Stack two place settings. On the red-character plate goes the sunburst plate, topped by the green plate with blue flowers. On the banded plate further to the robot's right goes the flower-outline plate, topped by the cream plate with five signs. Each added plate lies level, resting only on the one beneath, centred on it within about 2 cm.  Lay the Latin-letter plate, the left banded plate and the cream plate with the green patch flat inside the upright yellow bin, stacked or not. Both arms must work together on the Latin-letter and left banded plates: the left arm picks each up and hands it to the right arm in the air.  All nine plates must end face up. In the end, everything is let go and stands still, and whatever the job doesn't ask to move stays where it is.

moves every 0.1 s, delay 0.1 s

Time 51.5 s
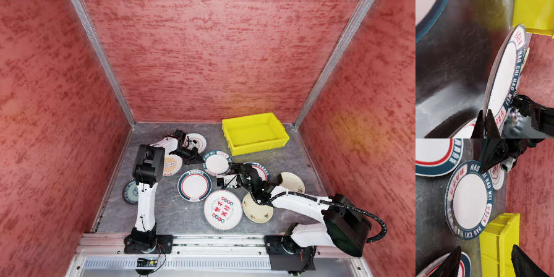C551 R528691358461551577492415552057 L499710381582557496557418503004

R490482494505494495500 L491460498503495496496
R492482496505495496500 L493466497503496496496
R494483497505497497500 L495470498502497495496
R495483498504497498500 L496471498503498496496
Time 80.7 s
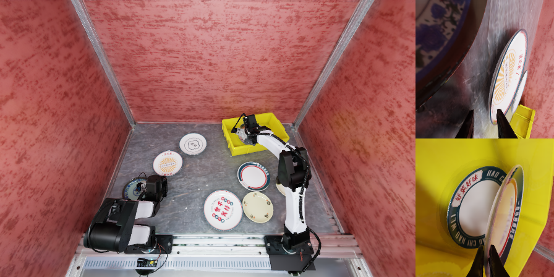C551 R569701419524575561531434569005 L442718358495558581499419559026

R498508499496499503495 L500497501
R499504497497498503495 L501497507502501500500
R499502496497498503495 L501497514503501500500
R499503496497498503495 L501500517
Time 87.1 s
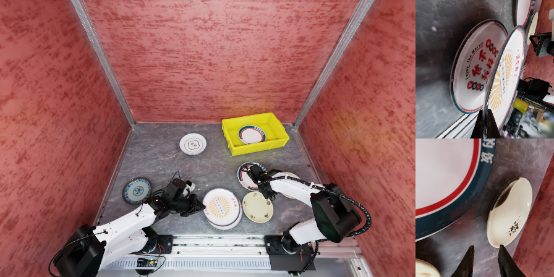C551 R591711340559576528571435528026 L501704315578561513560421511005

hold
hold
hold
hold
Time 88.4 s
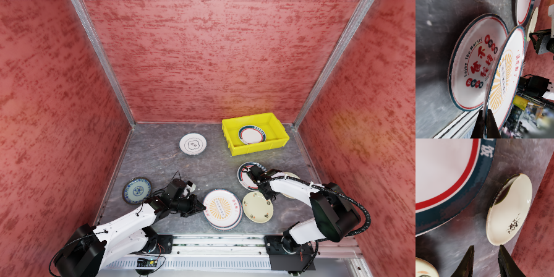C551 R592711339560576527570435529026 L501704314579561511560420511005

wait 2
L503501506504500498496
L507502510507501497496
L508510512507501498496
L508518512507502498496
L505521508505501499496
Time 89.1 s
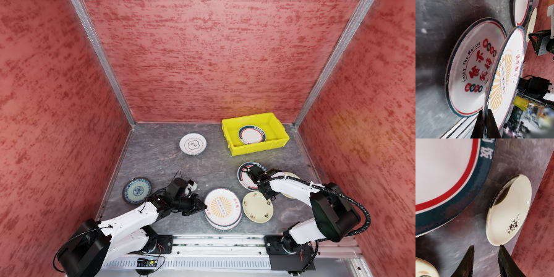C551 R592711339560576527570435529026 L503706317579560512559420508005

L502522504503501500496
L501517502503500499496
L500515502503500499496
L499515500
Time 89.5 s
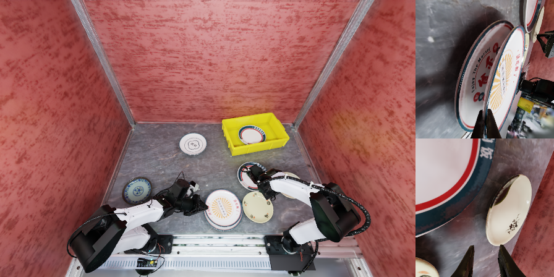C551 R592711339560576527570435529026 L504712318579561511560420507005

L498514499502500500496
L498510499
L498506500
L498504499
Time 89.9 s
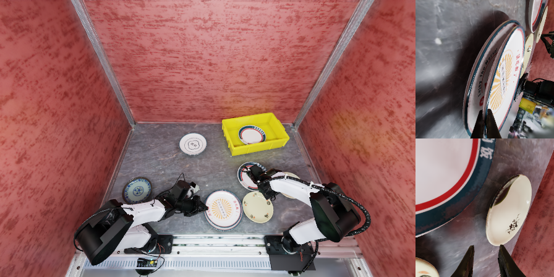C551 R592711339560576527570435529026 L504715318579561511560420507005

L497505499
L497506498
L497506498
L497505498
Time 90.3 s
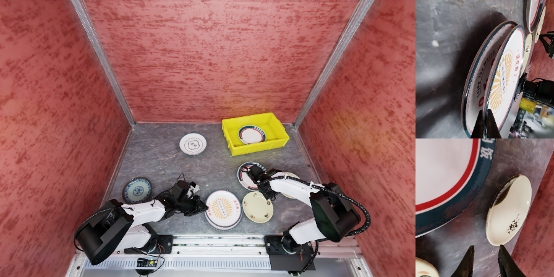C551 R592711339560576527570435529026 L504715318579560512560420506005

L498503499
L495506498499498508514
L492509497497497516510
L492507497496498520508
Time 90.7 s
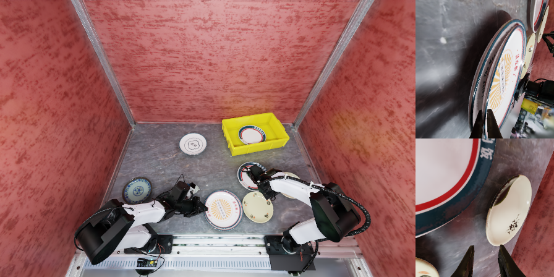C551 R591711339560576527570435529026 L503716317578562512561421505010

L490507498495497523500
L492503499496498521500
L495499499497499518500
L496499499498499512500
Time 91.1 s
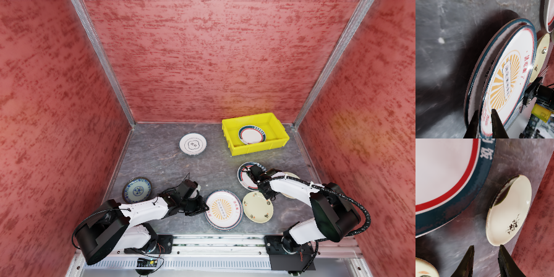C551 R591711339560576527570435529026 L504715318568573512573431506015

L495501499498499508500
L493504498497499506500
L494503498497499505500
L495503498497499505500
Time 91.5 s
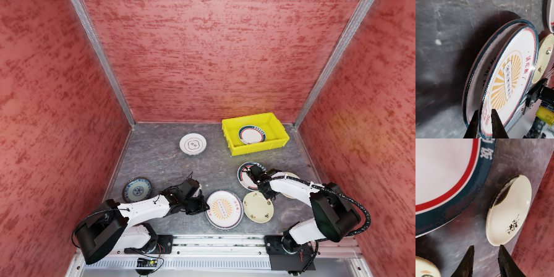C551 R591711339560576527570435529026 L504715318564576512576435505015

L496502499498499504500
L492499497497499507500
L488496495496499509500
L486485500497497507505
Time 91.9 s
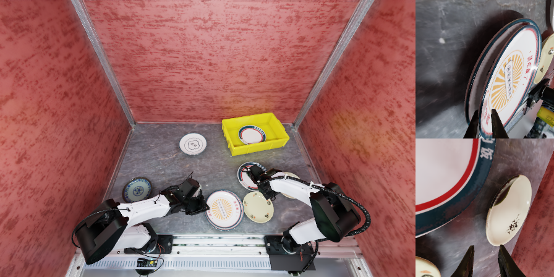C551 R591711339560576527570435529026 L503715318562577511577437506015

L485475505499495504505
L491476519502490501500
L496482532504486499500
L499493531503486500500
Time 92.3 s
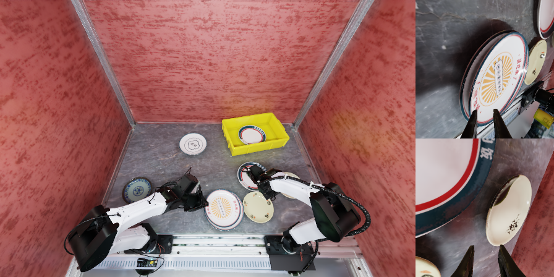C551 R591711339560576527570435529026 L502707321562577516577436508019

L497499536502482500500
L496500542501479500500
L495499537501481500500
L494498541502479499500
